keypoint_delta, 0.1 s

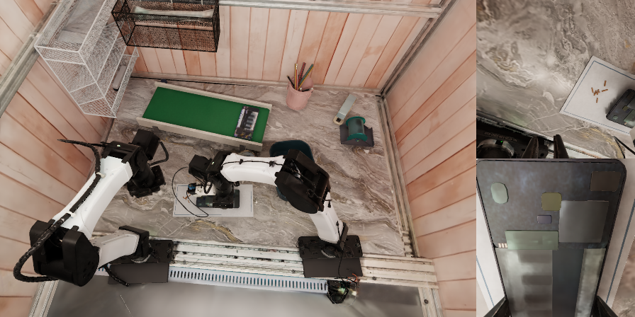R -44 919 325, 1 100 -1, 2 1 100, 70. L -267 820 312, 0 100 -1, 92 1 39, 14. Camera 942, 0 89 46, 100 0 0

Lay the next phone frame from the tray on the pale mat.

R500506500501500483502500516 L500500500496500498504500502
